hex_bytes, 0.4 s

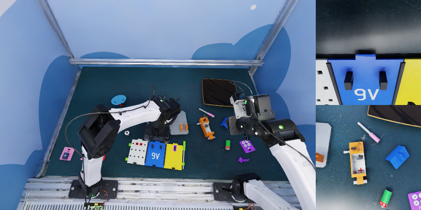R 295 628 348, -8 82 57, 99 0 14, 23. L -5 781 330, -2 99 -14, 99 1 -13, 67. Camera 847, 0 82 57, 100 0 0

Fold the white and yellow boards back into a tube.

800800800800800800BEA8097FD82F81580080446D
